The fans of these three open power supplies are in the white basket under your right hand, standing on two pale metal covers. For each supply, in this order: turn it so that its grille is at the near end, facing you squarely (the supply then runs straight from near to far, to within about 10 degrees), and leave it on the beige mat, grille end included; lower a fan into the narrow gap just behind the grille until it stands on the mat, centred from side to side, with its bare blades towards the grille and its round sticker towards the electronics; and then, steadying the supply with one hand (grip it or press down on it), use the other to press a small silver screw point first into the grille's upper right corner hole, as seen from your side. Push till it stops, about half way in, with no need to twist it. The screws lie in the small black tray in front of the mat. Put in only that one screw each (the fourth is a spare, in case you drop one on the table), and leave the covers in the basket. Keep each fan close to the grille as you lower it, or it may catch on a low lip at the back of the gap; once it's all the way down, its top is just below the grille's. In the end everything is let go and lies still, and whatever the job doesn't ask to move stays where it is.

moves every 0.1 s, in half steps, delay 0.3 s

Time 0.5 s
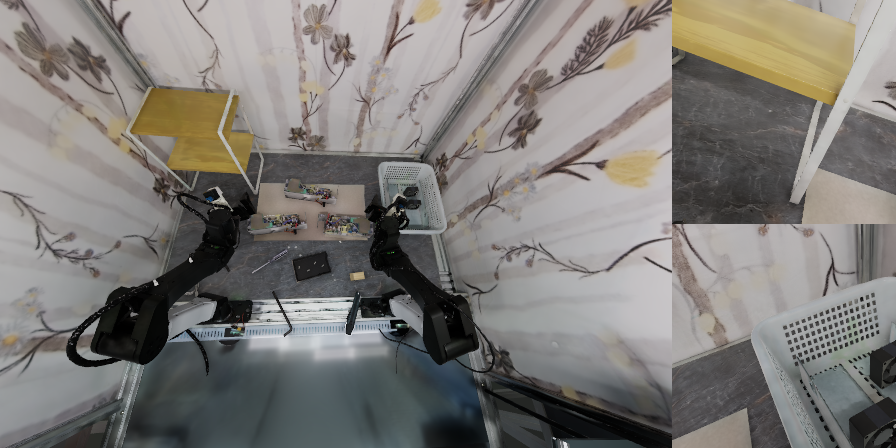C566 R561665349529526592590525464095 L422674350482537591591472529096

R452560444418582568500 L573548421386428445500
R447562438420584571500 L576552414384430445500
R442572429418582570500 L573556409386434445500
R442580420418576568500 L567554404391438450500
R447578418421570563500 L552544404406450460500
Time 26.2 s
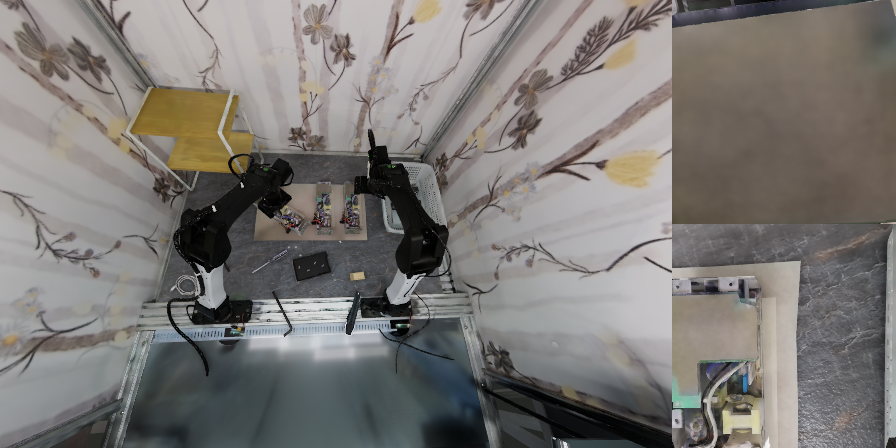C566 R555679367500594534600499501086 L458695348497600505570498572069

R634512487480478501490 L552508553510586508490
R591562483480480503495 L555506557512584507490
R552592482486482503500 L557504557512584507490
R510590485492484503500 L551510551513576505490
R486576497499486504500 L547514545511568504490
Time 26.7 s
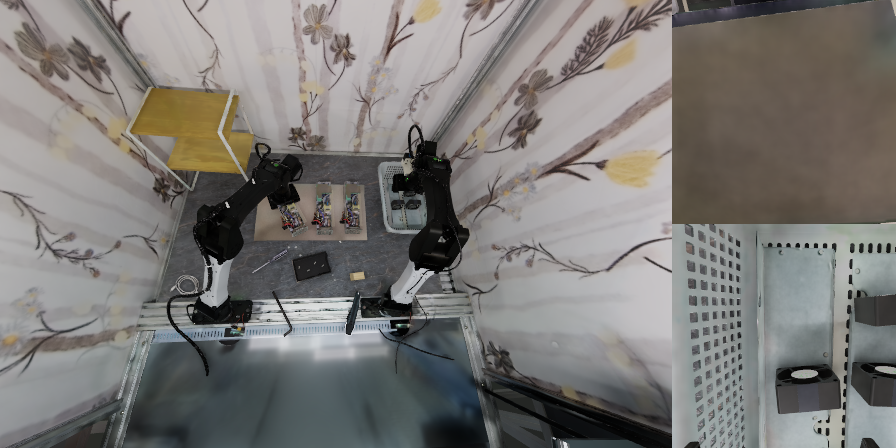C566 R588678367501596527600498503069 L465696357497600508595500530069

R489536511506490502500 L532526532509548504490
R490512513506494502500 L523534524508530501490
R489498511506494502500 L518536520509516499490
R488498504501496503500 L518538520510510497490
R487500499499496504500 L517540518508506497490
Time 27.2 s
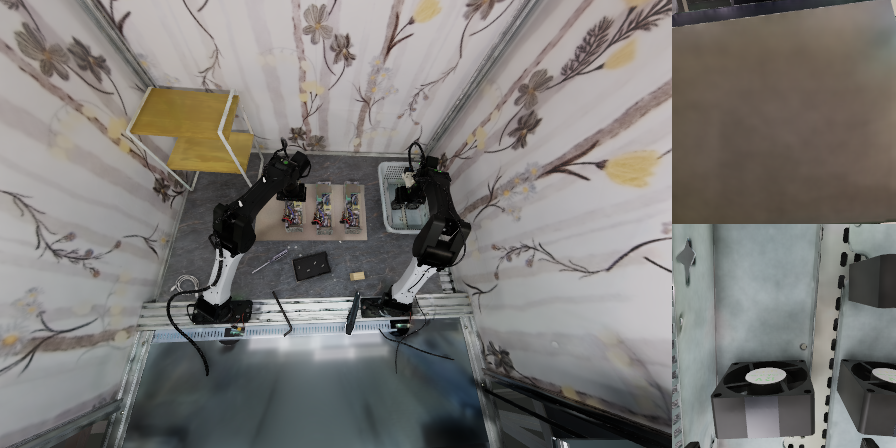C566 R591692364500597523600499508069 L471699362498600509600502495069

R486502497499496504500 L514540512505504498490
R488502497499496504500 L516532515505504498490
R491502496 L516526515508504497490
R493502495 L517522516508504497520
R496502494 L517520516508504497520
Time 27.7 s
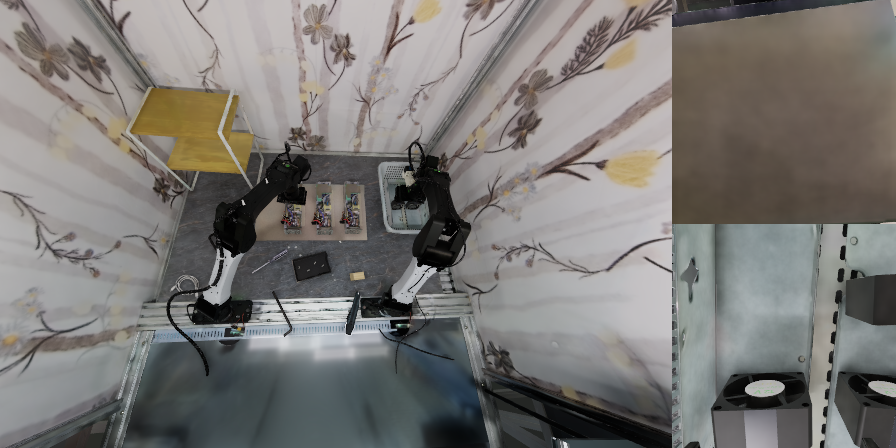C566 R590692365499597525600499509069 L470703361497600508600503493069

R498502495 L516518515508504497519
R499502493 L513526505
R500500494 L507536494
R500500496 L502540486492502503500
L500536485490502503500
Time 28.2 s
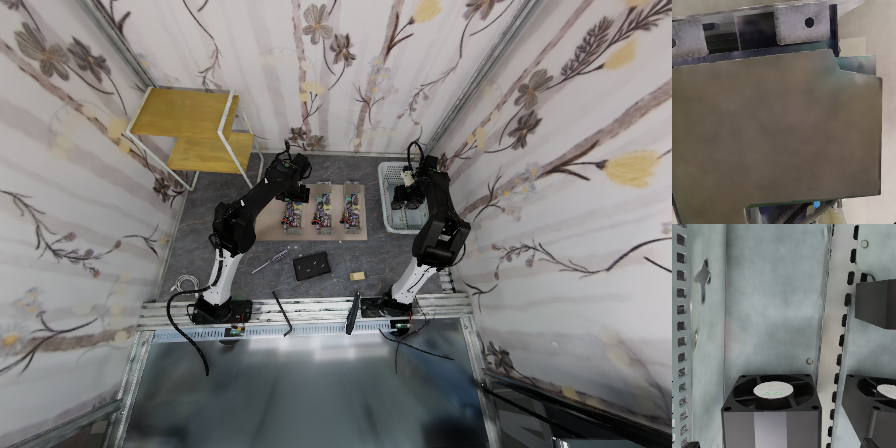C566 R589692365498597525600500510069 L472701365500599515600501492088

L500498489496500500500
L499462493501500498500
L497428492503500497500
L495392491509500495500
L496384490509500493508
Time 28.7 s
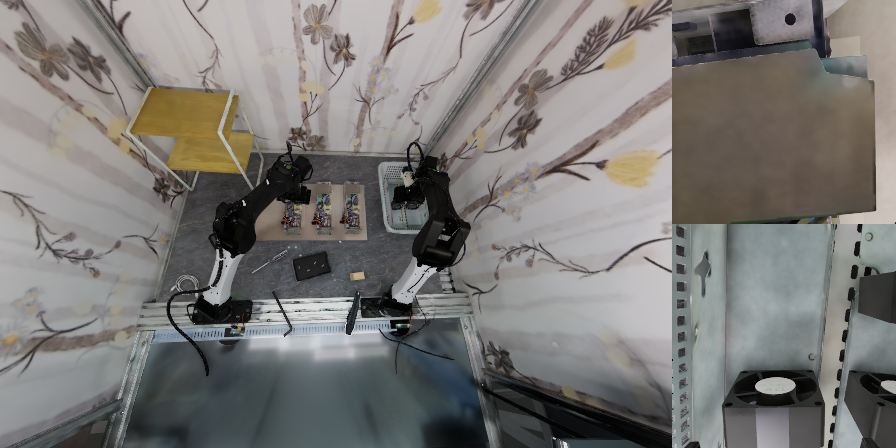C566 R589692365497597523600500510069 L472704364499599514600502491088

L491392485507500494508
L492430484503500497505
L493466486
L493486486
L494490489
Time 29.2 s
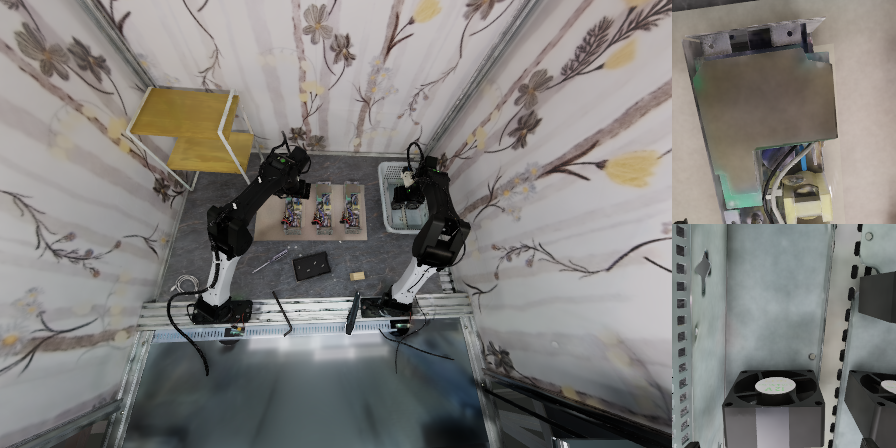C566 R589692365497597523600500510069 L472688364502598520600499491095

L495490491
L497490492
L496490494
L499490497
L500490500
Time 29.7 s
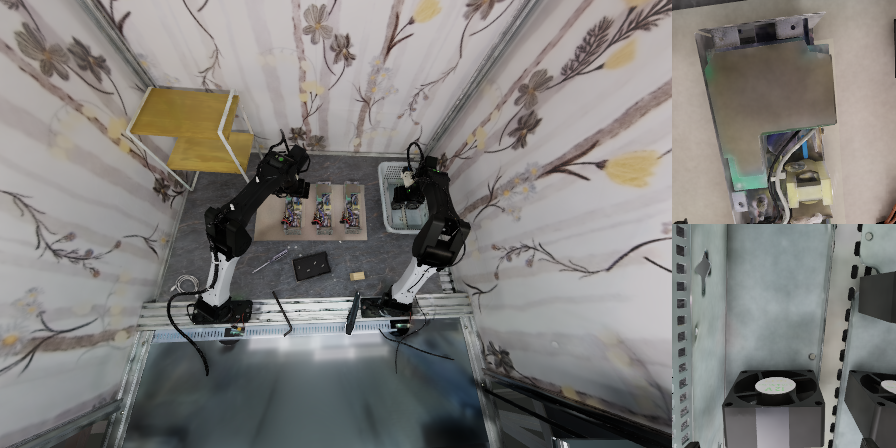C566 R589692365497597523600500510069 L472688362501598518600500491095

L502490501
L501492503
L501494503
L501496503
L500498504
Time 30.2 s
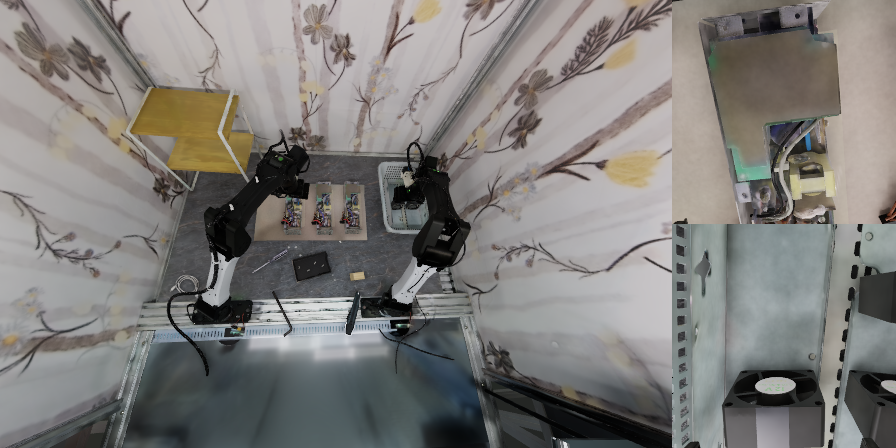C566 R589692365497597523600500510069 L471687361501599517600500491095

hold
hold
L499504502
L500506500
L500506500
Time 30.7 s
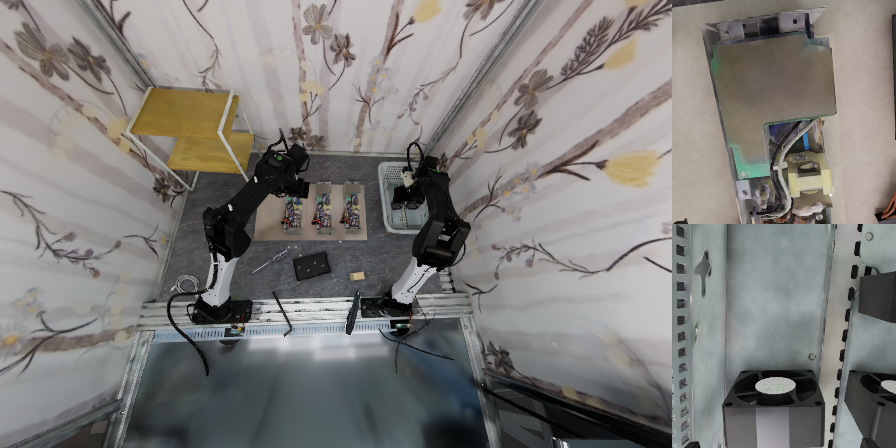C566 R589692365497597523600500510069 L471686362502598518600500491095

L500506500
L500506500
L500506500
L500506500
L500506500
L500506500
L506510459497496501486
L509514419496492500486
L515512372496488500471
L527494358503484497479
L532488356509480495467
L527496358508476497478
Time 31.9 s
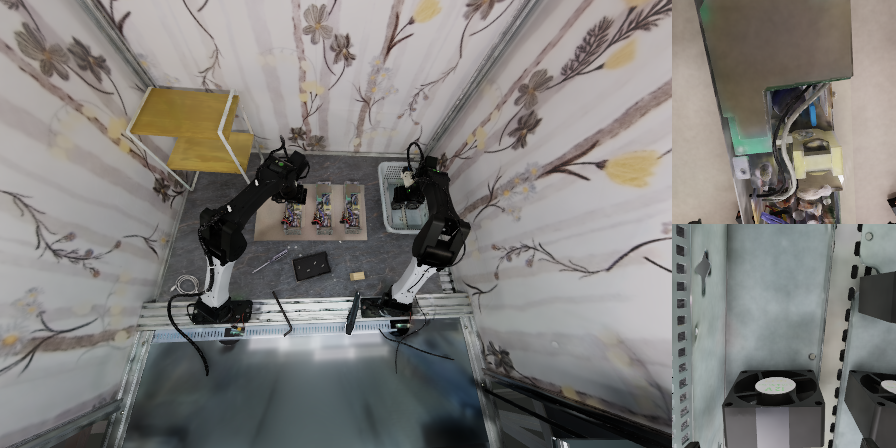C566 R589692365497597523600500510069 L471691350499599511600502492073

L520512359507474499469
L515524357504472501480
L513536356504474501489
L513544361504474501500
L510546383504476501500
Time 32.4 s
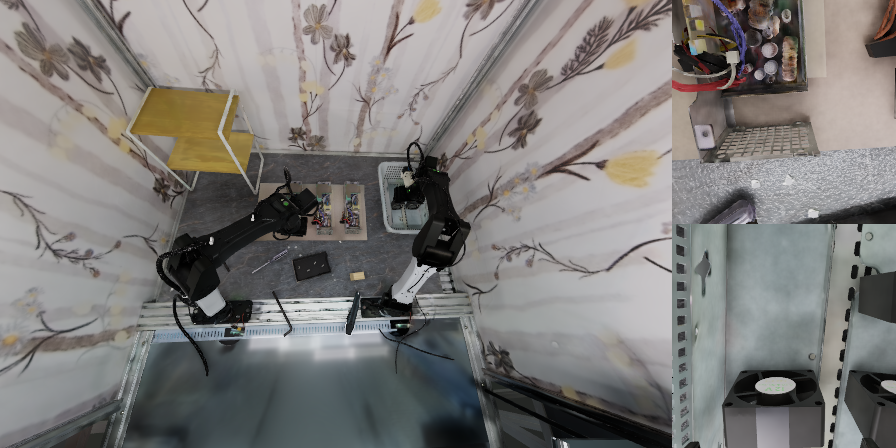C566 R589692365497597523600500510069 L477690316499599512600501496022

L508544406504476501500
L503540450504478500500
L496540477504480500500
L492526499506484502500
L492514503506488502500
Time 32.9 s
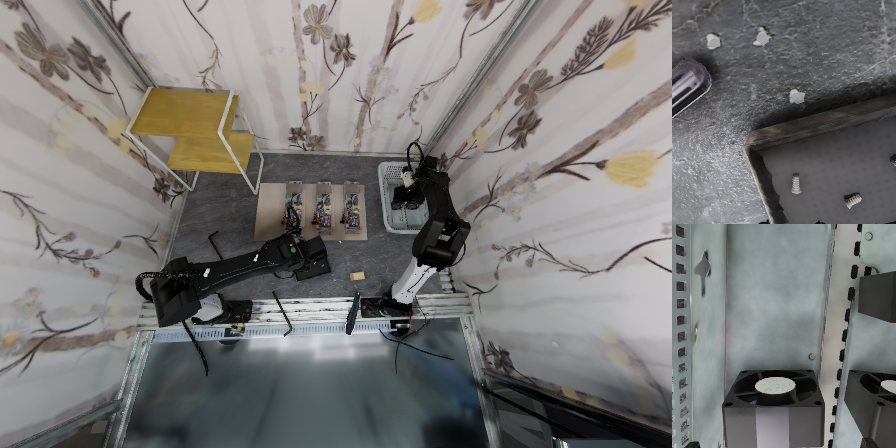C566 R589692365498597523600500510069 L481699290499599512600501501021

L491506505505492504500
L488506504502494505500
L487508501501496507500
L485508500501496507500
L485508500501496507500
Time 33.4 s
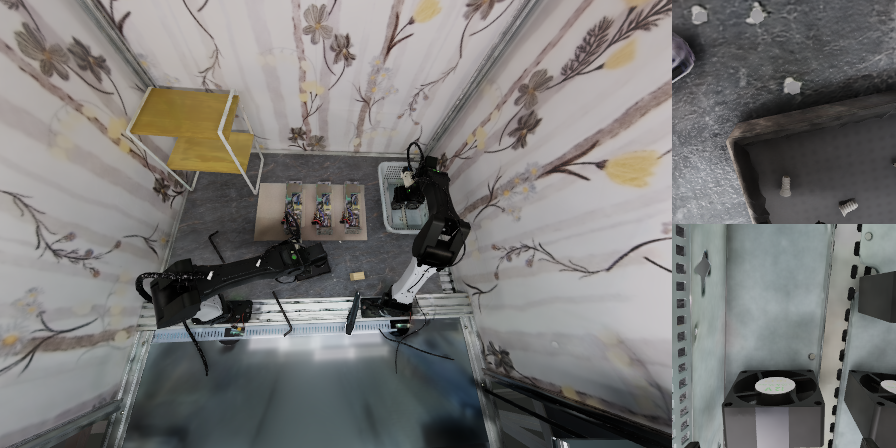C566 R589692365498597523600500510069 L481701290500599513600499507021

L487506499501498507500
L492504499
L494502498
L497502497
L499502497
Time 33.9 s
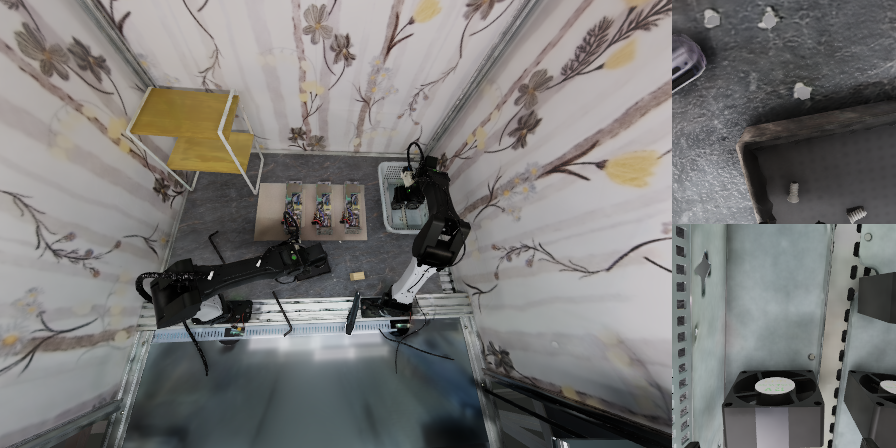C566 R589692365498597524600500510069 L480702291498599515600501509021

hold
hold
hold
hold
R499508497 L503510497498502499500
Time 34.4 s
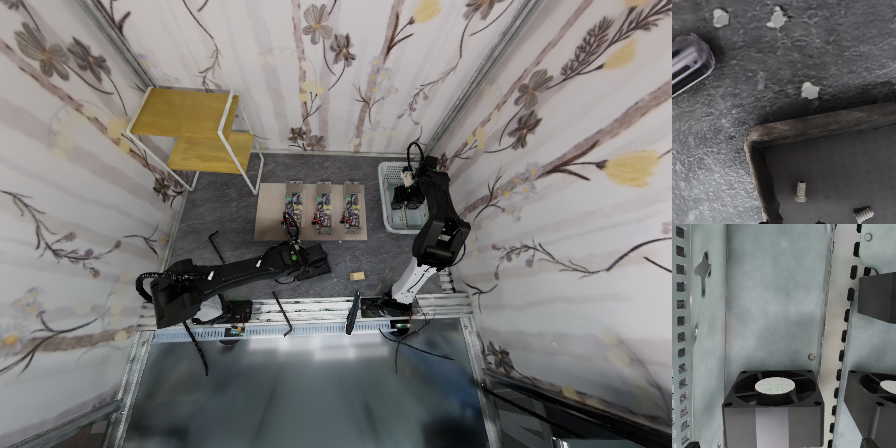C566 R589692365498597524600500510069 L479702291497599515600502509021

R498516495500502500500 L506516496498504499500
R498516495 L509522493501508498500
R497516492 L510528491499510497500
R498524495 L509526493499510497500
R498530495 L510522497501508498500
R498530495 L510516497501508496500
R498530495 L507514499501506498500
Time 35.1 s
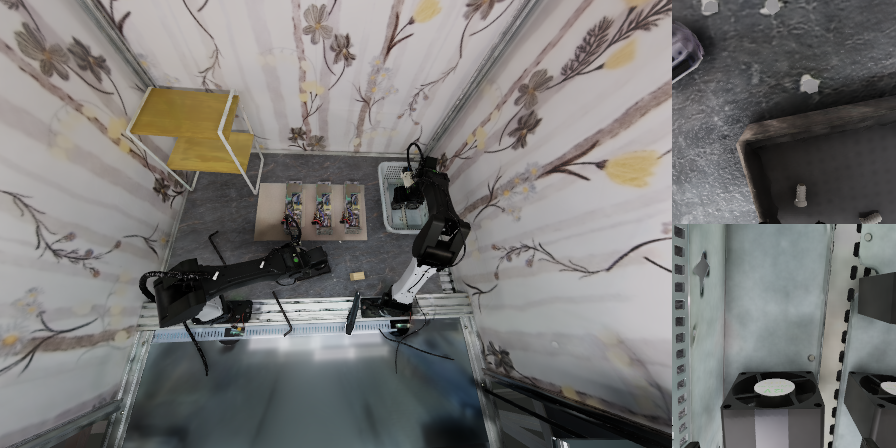C566 R589693365498597524600500510069 L480705289496599514600503506021

R498532495 L504512500
R498534495 L504510501
R498532495 L504508501
R497526497 L502510501
R498524495 L502514501
